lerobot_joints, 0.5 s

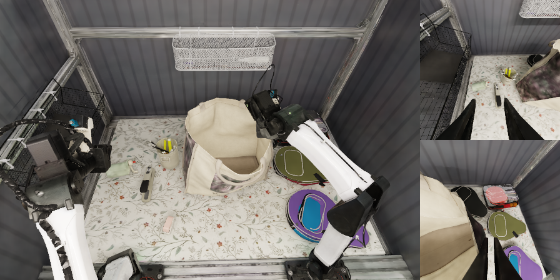R joints 33 100 110 -71 41 28, 392 -183 302, 66 -34 -66, -22 -94 26, 11. L joints 23 55 80 -57 20 13, 264 357 359, 86 0 -52, 0 -100 0, 45. Camera -137 53 865, 64 -2 -77, -2 -100 0
{"right_j1.pos": 32.6, "right_j2.pos": 99.8, "right_j3.pos": 110.2, "right_j4.pos": -70.6, "right_j5.pos": 40.9, "right_j6.pos": 28.2, "right_grip.pos": 12, "left_j1.pos": 22.8, "left_j2.pos": 55.2, "left_j3.pos": 79.8, "left_j4.pos": -57.4, "left_j5.pos": 19.7, "left_j6.pos": 12.5, "left_grip.pos": 47}

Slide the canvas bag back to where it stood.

{"right_j1.pos": 32.6, "right_j2.pos": 100.0, "right_j3.pos": 110.2, "right_j4.pos": -71.3, "right_j5.pos": 41.8, "right_j6.pos": 28.3, "right_grip.pos": 0, "left_j1.pos": 22.8, "left_j2.pos": 55.2, "left_j3.pos": 79.8, "left_j4.pos": -57.4, "left_j5.pos": 19.7, "left_j6.pos": 12.5, "left_grip.pos": 48}
